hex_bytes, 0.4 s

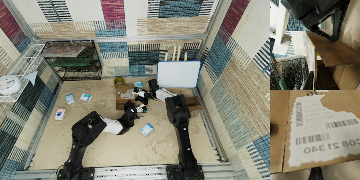R -15 867 589, -81 58 11, 13 -1 99, 0. L -61 813 532, -4 21 98, -1 98 -21, 2. Camera 901, -2 79 62, 100 3 0

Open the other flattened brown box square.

8057FA8088048027F8FFF80C83D8047F07F1809912
